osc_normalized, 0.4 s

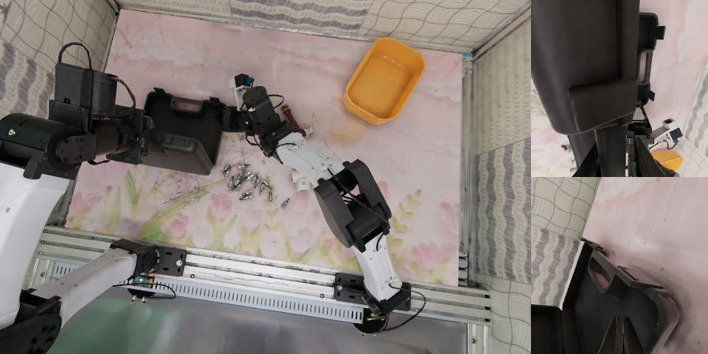R 417 179 43, 25 86 -44, 36 -50 -79, 3. L 291 278 211, 39 -3 -92, 92 -4 39, 29. Camera 140 3 738, 17 2 -99, 14 -99 0

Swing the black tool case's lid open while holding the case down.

[0.000, -0.003, -0.012, -0.015, 0.009, -0.008, 0.94, 0.003, 0.002, 0.001, -0.001, 0.008, -0.008, 0.36]
